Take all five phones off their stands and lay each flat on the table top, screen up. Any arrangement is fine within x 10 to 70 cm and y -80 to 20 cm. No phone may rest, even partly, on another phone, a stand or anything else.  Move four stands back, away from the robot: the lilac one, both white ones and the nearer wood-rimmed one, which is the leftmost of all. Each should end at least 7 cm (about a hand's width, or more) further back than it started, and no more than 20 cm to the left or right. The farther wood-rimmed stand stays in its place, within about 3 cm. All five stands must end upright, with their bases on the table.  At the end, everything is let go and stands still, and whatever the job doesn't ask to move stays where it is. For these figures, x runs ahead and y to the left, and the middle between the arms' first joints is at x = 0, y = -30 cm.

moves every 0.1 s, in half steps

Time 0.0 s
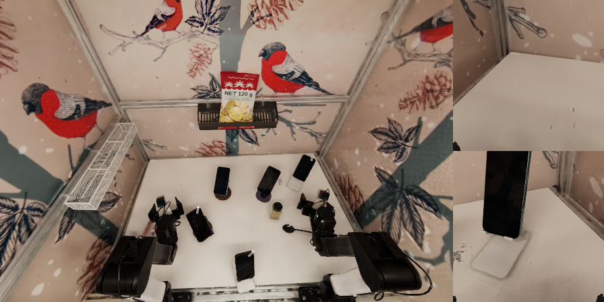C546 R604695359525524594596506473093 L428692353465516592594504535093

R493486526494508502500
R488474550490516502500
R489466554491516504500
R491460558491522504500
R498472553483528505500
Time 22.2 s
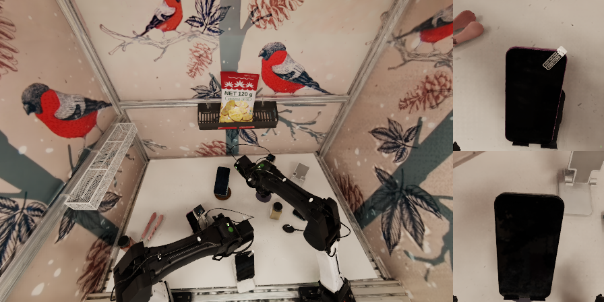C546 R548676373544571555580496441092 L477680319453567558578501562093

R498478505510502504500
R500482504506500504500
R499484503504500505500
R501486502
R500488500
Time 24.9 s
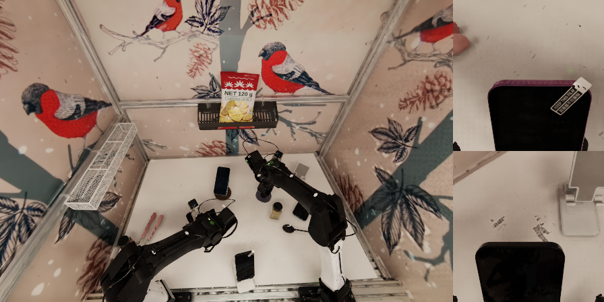C546 R558680383544570557578501438092 L467692331455568558582506557093

R505546524 L502508536507506491500
R504546520 L504504531506506489500
R502548516 L505504528504504490500
R503552514494500496500 L502506525503502490500
R505554513494500496500 L503506523503502490500
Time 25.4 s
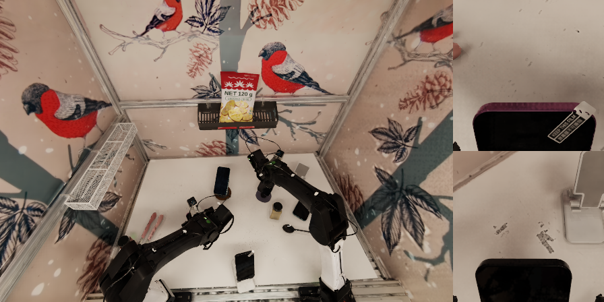C546 R559681386543569558579504438092 L465694335456567560583504556093

R503554512494500496500 L503506518501502491500
R503558512491500495500 L502510516501504491500
R503560512491498495500 L501512519501502491500
R502558510491498495500 L502510516501502491500
R501552508491498495500 L506504515501502491500
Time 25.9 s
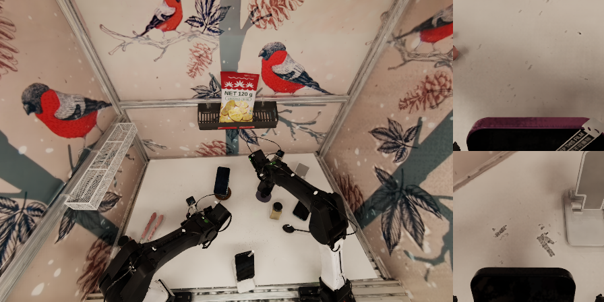C546 R560683387543569558579503438092 L464696336457567560583504555093

R500550506492500497500 L509502511501502491500
R498548505492500497500 L508502510501502493500
R498548505492500497500 L507502508500502494500
R498548505494500496500 L507502508500502494500
R499542503494500496500 L505502507500502494500
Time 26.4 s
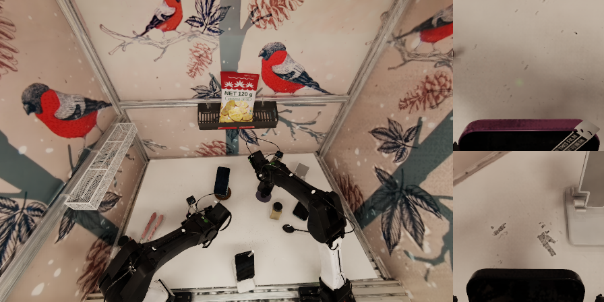C546 R560687388543570557579502439092 L465696337458567561584503555093

R501526502 L505502507
R501508502 L503500503
hold
R500496500
hold
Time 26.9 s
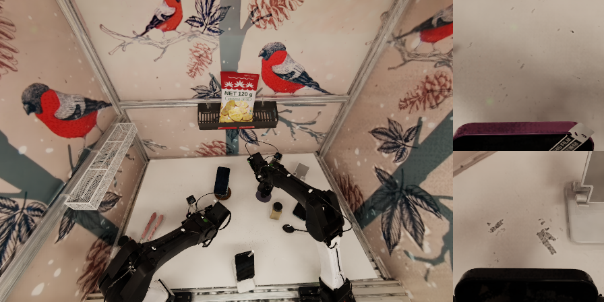C546 R560689388544570556579500438092 L465697338460568561584501554093

R501496497
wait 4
R502496499
R502496499
R502496499500500500465 L500498500500500500464
R502496499500500500465 L500498500500498500464
R502496499500500500481 L500498500500500500481
R502496499500500500487 L500498500500500500487
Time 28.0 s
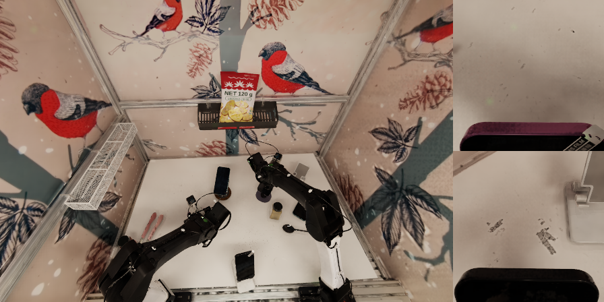C546 R560689388544570556579500439071 L465697338460568561584501554072

R501496497500500500487 L500498500500500500487
R501496497500500500487 L500498500500498500487
R503490501 L499492503
R506484504 L496486506
R507468506 L497468508
R507450508 L496452510
R500420500 L505422502
R486398493 L516398491
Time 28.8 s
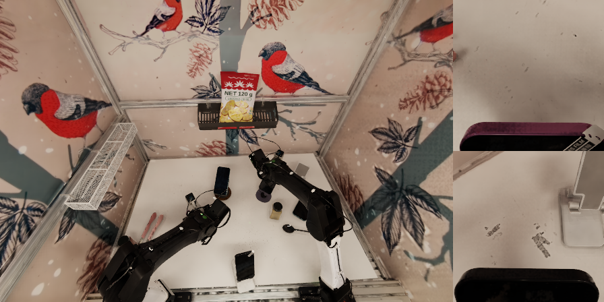C546 R562683388544571555579499438071 L465691338458569559583503555072

R487422490 L513416490
R489452489 L506448489
R494482490 L496480491
R496486495 L498488494
R492482501 L503488501
